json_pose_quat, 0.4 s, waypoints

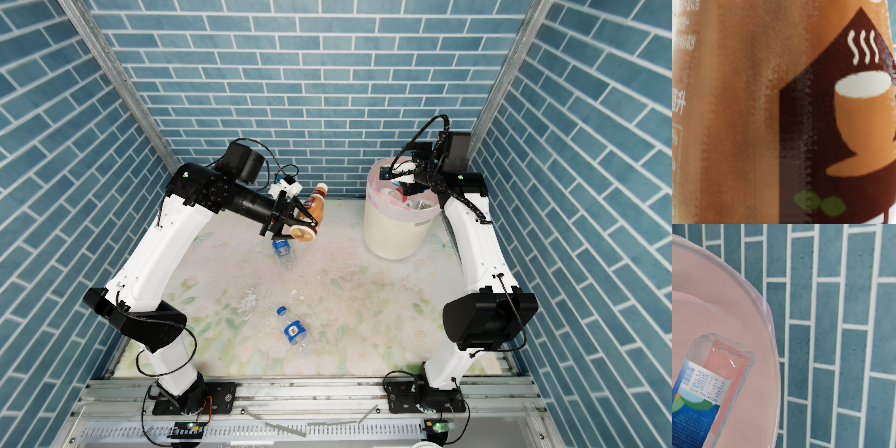R 516 -263 372, 86 28 -43, 44 3 90, 94. L 283 -1 373, -10 -86 -50, -11 -49 86, 55. Camera -55 -60 797, 64 -1 -77, -1 -100 1
{"right": {"position": [0.516, -0.263, 0.372], "rotation": [0.289, 0.534, 0.657, 0.447], "gripper": 0.094}, "left": {"position": [0.283, -0.001, 0.373], "rotation": [0.499, 0.863, -0.071, -0.014], "gripper": 0.055}}

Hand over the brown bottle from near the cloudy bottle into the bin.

{"right": {"position": [0.407, -0.187, 0.396], "rotation": [0.203, 0.342, 0.692, 0.603], "gripper": 0.095}, "left": {"position": [0.283, -0.001, 0.372], "rotation": [0.498, 0.864, -0.071, -0.014], "gripper": 0.035}}
